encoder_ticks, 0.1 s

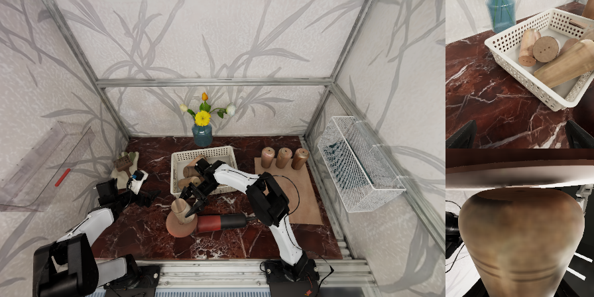R joints 43 124 95 -55 -85 96, 193 104 193, -67 74 -9, -74 -67 -1, 59. L joints 17 75 30 1 46 33, 329 274 127, 69 -55 -48, -62 -78 1, 95. Camera -91 -45 878, 64 -1 -76, -4 -100 -1
2538,3463,3130,1428,1084,3141,59,2236,2902,2394,2063,2566,2428,95

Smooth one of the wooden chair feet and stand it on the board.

2538,3491,3128,1434,1087,3134,19,2236,2902,2394,2063,2566,2428,95
